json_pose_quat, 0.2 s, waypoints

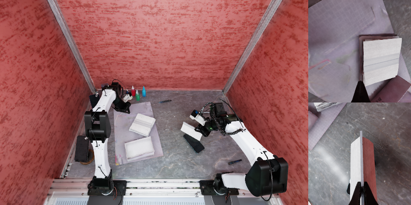R 284 -205 146, 27 41 -87, 76 -64 -7, 3. L 440 228 100, 4 -39 -92, -36 -86 35, 0. Camera -118 62 891, 63 -1 -77, 0 -100 1
{"right": {"position": [0.284, -0.205, 0.146], "rotation": [0.136, -0.880, -0.400, -0.217], "gripper": 0.003}, "left": {"position": [0.440, 0.228, 0.100], "rotation": [0.192, 0.964, -0.176, 0.057], "gripper": 0.000}}

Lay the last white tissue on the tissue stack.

{"right": {"position": [0.312, -0.163, 0.171], "rotation": [0.144, -0.861, -0.410, -0.264], "gripper": 0.000}, "left": {"rotation": [0.192, 0.964, -0.176, 0.058]}}
